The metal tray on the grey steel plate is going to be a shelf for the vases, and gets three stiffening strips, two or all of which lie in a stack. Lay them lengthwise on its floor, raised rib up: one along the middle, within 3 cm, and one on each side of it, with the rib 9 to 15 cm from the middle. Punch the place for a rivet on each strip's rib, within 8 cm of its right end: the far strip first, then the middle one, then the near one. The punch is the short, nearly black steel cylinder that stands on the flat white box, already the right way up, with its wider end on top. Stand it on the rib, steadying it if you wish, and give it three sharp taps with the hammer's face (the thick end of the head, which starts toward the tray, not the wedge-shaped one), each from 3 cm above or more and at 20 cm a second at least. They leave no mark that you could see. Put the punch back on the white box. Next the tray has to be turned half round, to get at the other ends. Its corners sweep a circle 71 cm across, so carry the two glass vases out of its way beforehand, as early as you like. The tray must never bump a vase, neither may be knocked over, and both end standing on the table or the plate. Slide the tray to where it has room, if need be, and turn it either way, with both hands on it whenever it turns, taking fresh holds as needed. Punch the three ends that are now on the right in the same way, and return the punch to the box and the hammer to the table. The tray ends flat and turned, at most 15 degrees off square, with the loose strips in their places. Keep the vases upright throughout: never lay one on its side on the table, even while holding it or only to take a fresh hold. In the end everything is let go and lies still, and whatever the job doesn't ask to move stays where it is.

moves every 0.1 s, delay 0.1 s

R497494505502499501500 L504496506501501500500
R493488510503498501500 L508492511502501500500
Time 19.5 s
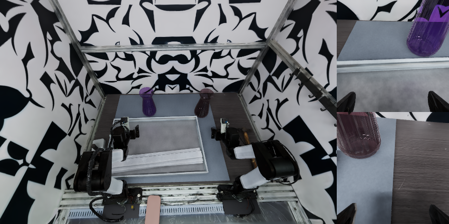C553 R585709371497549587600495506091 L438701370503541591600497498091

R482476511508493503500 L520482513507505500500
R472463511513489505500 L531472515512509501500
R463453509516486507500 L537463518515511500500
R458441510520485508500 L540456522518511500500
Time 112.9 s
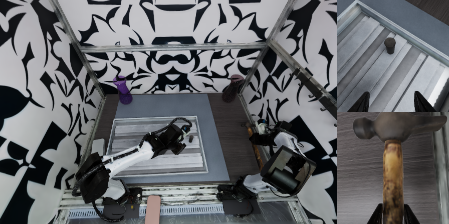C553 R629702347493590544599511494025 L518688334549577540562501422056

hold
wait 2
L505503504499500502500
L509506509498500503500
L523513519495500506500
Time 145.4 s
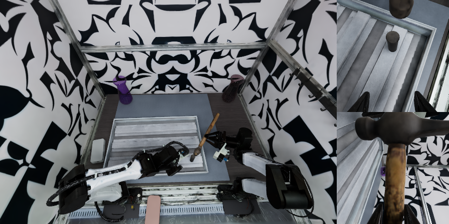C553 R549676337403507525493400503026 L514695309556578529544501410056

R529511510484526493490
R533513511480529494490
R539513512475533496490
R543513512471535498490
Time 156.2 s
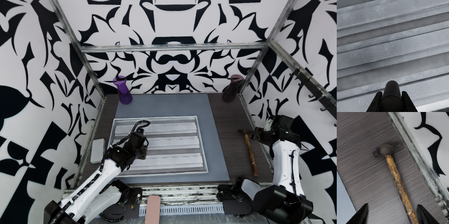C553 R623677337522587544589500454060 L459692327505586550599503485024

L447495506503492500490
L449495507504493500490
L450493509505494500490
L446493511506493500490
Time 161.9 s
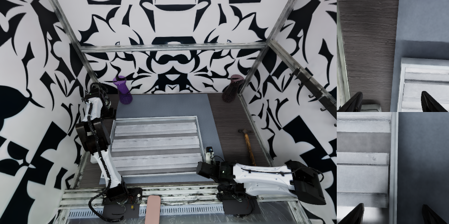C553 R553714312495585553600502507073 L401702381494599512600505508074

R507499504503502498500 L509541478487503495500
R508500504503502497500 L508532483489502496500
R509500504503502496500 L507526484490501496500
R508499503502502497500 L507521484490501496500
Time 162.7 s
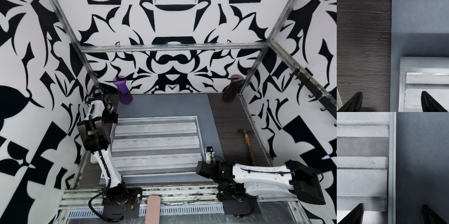C553 R554714313496583555600501505073 L402710379496600507600504505074

L507512486492500497500
L504504491495500498500
L503500496
L502499498
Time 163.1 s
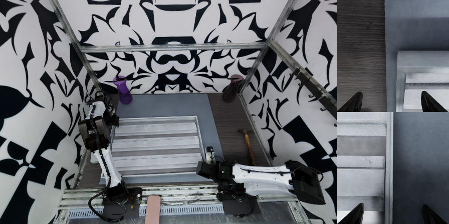C553 R555714313498584555600499505073 L403714375498600500600502504074

R498499500
R498499500 L500498501
R498499500 L500498502
R498499500 L500498502
L499499502
L499499502
L499499502
L499499502
L499499502
L499499502
L499499502
L499499502
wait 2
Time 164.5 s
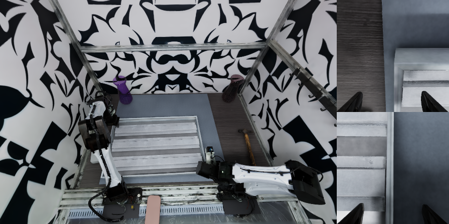C553 R555714313498584555600500505073 L403713375499600499600501504074

hold
hold
R500500500500500500460 L500500500500500500460
R500500500500500500460 L500500500500500500460
R500500500500500500460 L500500501500500500460
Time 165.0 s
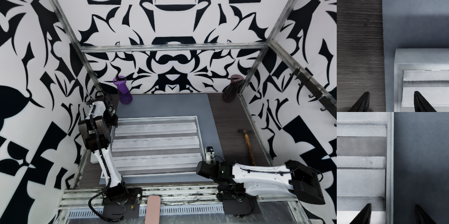C553 R554714313498584555600500505044 L403713375499600499600501504045

R500500500500500500466 L500500500500500500465
R500500500500500500476 L500500500500500500475
hold
L498501499
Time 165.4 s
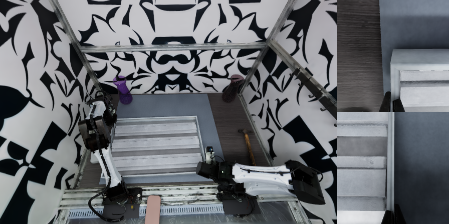C553 R554714313497584555600500505002 L404713375500600499600500504002

L498501499
L498501499
R501487500 L498488499
R501474500 L499474498
R500474501 L500475498
R501481501 L500476498
R501489503503499501498 L499479500
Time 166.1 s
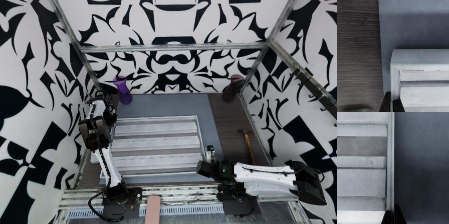C553 R554710312498585553600499505002 L404712374500600497600500504002

R500491503503499501498 L499480501503500502499
R500491504504499501498 L499480501503500502499
R500491504504499501498 L498480502503500502499
R499492505504500501498 L498480502503500502499
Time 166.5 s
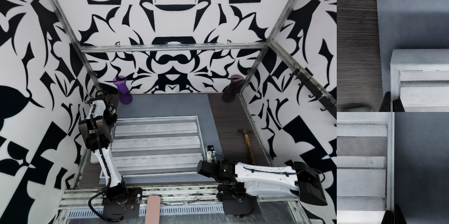C553 R555709312498585552600500505002 L405712374500600496600500504002

R499493505504500501498 L498482502503500501499
R499494505503500500498 L497485502504500501499
R499495505503500500498 L498488501504500501499
R499495504503500500498 L498490502503500501499
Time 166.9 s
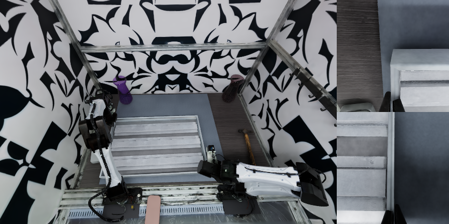C553 R555708312497585553600500505002 L405709374500600497600500504002

R499497503 L499494502
R499499502 L500499502
L500501502
L500501502
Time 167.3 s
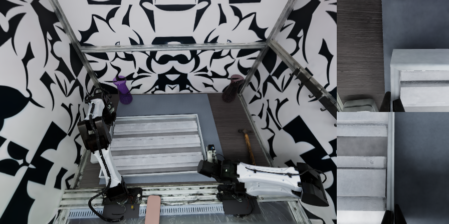C553 R555707313497584554600500505002 L404707374499600498600501504002

L500501502
hold
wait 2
R502500504 L502501501
R505500507500499500498 L504501502
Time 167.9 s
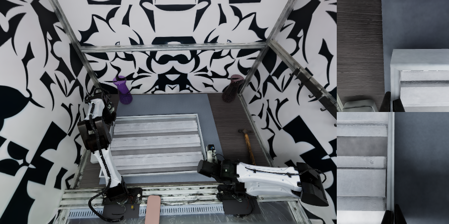C553 R555707313497583555600500505002 L404707375500600499600501504002

R512500515500497500498 L507501504500498500499
R518501520500497501498 L511501504499497500499
R524504525499495501498 L516501506499496501499
R527505529499495502498 L519501507499496501499
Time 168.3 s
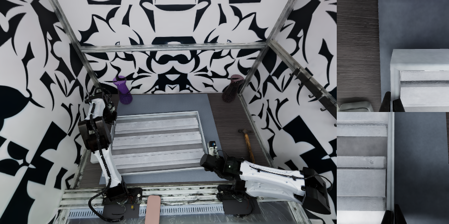C553 R559706319497583556600498508002 L407707376501600501600499507002

R527506532499493502498 L518502504498495502499
R525506534499492502498 L516502502498494502499
R522506536500490503498 L511502495498493502499
R519505537500488503498 L507503489497491502499
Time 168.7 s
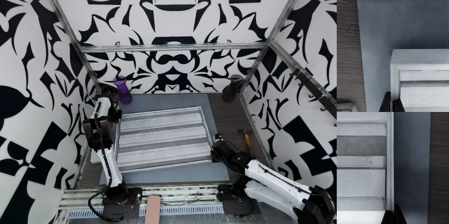C553 R569706329496584555599497512002 L414707379501600502599499512002

R515505539501487504498 L505503482497490501499
R514503541502486504498 L503501479498489501499
R514498544503485504498 L504499478499489501499
R514494547505485503498 L506497479500488500499
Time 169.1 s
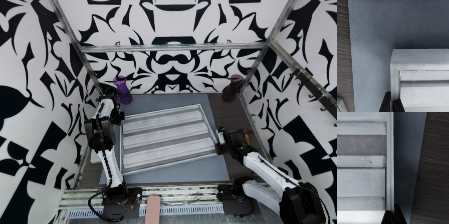C553 R577709340490586550598499521002 L418708375500600499598501522002

R514492549506485503498 L509497480501488500499
R513491551507485503498 L510499480501488500499
R513490552507485503498 L511501478500487499499
R512489553508485503498 L512502476499487499499
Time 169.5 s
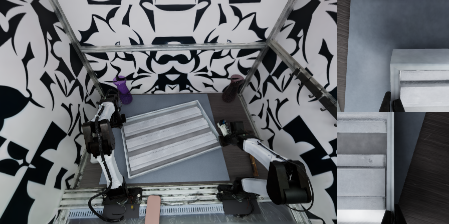C553 R582710352484587546595500532002 L421707369499600500595501532002

R510488554509484504498 L514502474499486499499
R509487554509484504498 L516502471499486499499
R507487554509483504498 L517503467499485499499
R505486554509483505498 L518504464498484498499
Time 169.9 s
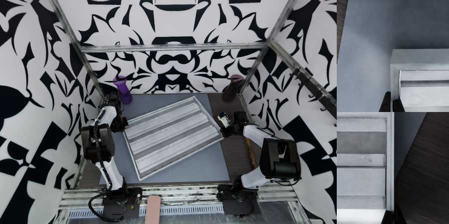C553 R588710368477588542589501546002 L426706361498600501589501546002

R502486555508482505498 L520505461498484498499
R500486554508482505498 L521506460498483498499
R497486553508482506498 L523506458498483497499
R495486550507482506498 L524506457497483497499
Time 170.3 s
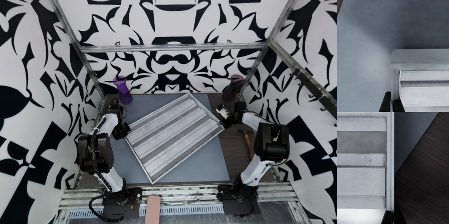C553 R589710384470588538580501561002 L431706349497600502580501560002

R492485547507482506498 L525507455497483497499
R489485546507482506498 L526508454496483497499
R485486542507483507498 L526508454496483497499
R482486541506483507498 L526508455496483497499
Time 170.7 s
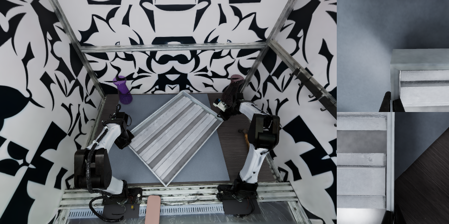C553 R588710398464587532568501574002 L438706336497600503568500573002

R482487534505484508498 L524508458495484497499
R481487530505485508498 L523508461495486497499
R484487521505489508498 L518509469494489497498
R486486516505491508498 L514509474494491498498
